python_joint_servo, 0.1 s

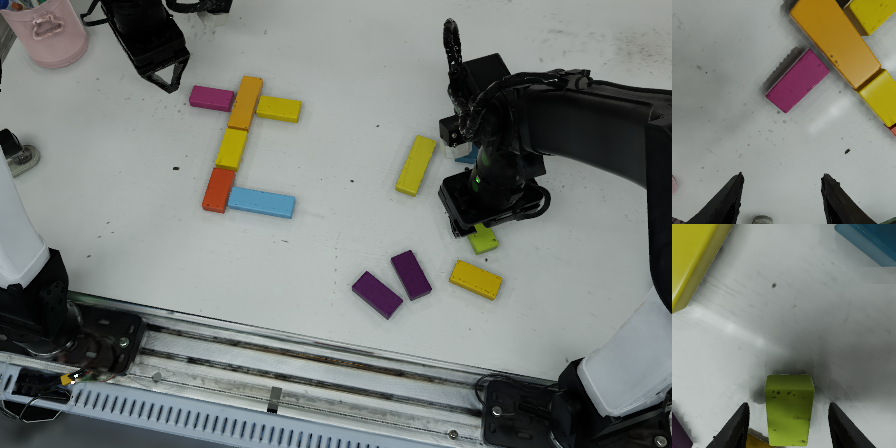R joints 26 99 53 -46 0 -2, 234 -177 21, 0 -1 -100, 51 -86 1, 54. L joints -8 110 84 -65 0 41, 347 262 90, -1 1 -100, -73 -68 0, 54. Camera -131 -61 720, 43 8 -90, 18 -98 0
right.servo_j([0.459, 1.727, 0.921, -0.800, 0.004, -0.043])
right.gripper.move(0.054)
left.servo_j([-0.134, 1.914, 1.458, -1.129, 0.004, 0.712])
left.gripper.move(0.054)

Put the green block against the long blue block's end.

right.servo_j([0.456, 1.727, 0.900, -0.797, -0.001, -0.043])
